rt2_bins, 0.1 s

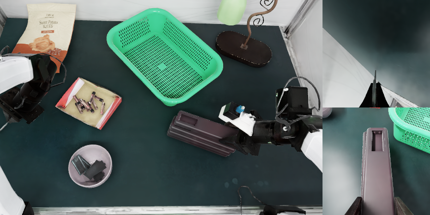R 244 -213 103, 28 62 -74, 92 -40 1, 47. L 306 417 51, -21 67 -71, -48 -70 -52, 4. Camera -7 6 728, 47 -5 -88, -1 -100 5

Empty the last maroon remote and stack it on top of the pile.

0 128 128 128 128 128 128 251 128 128 128 128 128 128 255
